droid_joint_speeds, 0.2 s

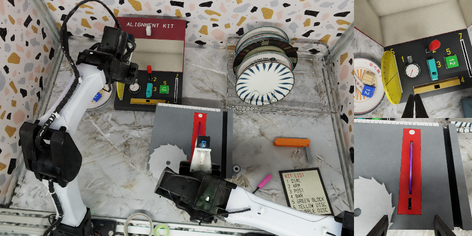R joints 73 90 75 -62 38 70, 192 -32 172, 66 -2 -75, -2 -100 0, 57. L joints -11 115 105 -52 -1 1, 487 219 167, 49 -8 -87, -19 -98 -1, 3. Camera -7 22 887, 43 2 -90, 8 -100 1

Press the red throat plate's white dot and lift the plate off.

[0.00, 0.00, 0.00, 0.00, 0.00, 0.00, 0.37, -0.45, 0.09, 0.26, -0.18, 0.31, 0.60, 1.00]
